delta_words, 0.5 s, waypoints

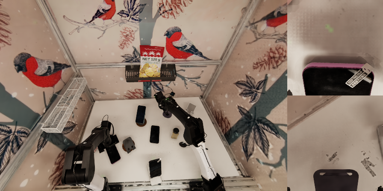R 208 762 615, 44 69 57, 78 1 -62, 92. L -262 865 313, -3 100 4, 85 1 53, 92. Camera 893, -1 72 69, 100 1 0

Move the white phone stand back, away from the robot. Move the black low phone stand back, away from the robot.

R right 110 up 16 near 54 tipaway 11 cw 1 tipright 10 open 1 L right 53 up 97 near 43 tipaway 14 ccw 1 tipleft 8 open 1
